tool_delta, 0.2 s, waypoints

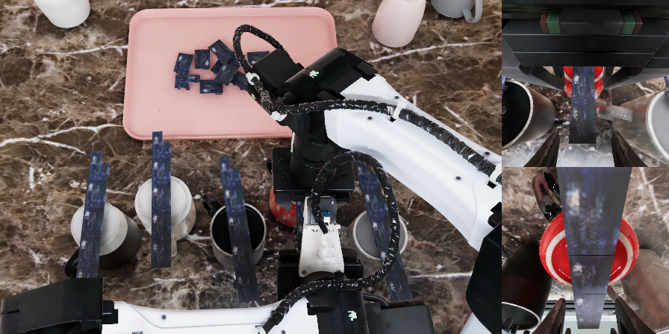R 90 678 223, 1 98 -18, 100 -1 1, 49. L 93 674 157, 0 69 72, 100 -2 2, 49. Camera 787, 2 93 38, 100 -2 0

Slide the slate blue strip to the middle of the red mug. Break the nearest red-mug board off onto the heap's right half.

R503499504501501500499 L498497513501499502501
